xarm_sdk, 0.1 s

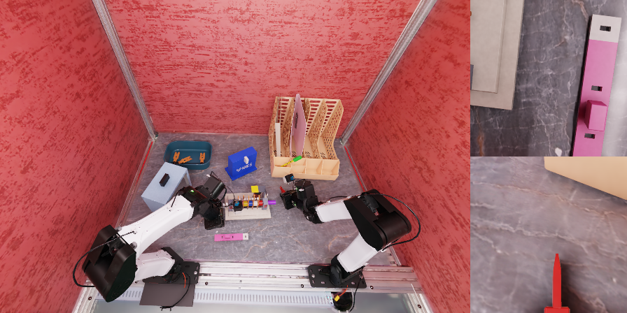R 340 -161 18, 68 29 -68, 39 -92 0, 29. L 172 131 99, 9 -36 -93, -98 -19 -1, 38. Camera -135 86 872, 63 0 -77, 2 -100 2
right.set_servo_cartesian([340.1, -160.9, 17.5, -179.7, -47.3, 22.4])
right.set_gripper_position(277)
left.set_servo_cartesian([171.7, 130.7, 99.5, -179.1, -21.8, -79.1])
left.set_gripper_position(366)

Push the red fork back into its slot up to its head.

right.set_servo_cartesian([339.3, -162.1, 15.7, -179.2, -46.9, 21.6])
right.set_gripper_position(270)
left.set_servo_cartesian([141.6, 139.4, 87.0, -180.2, -18.2, -83.7])
left.set_gripper_position(370)
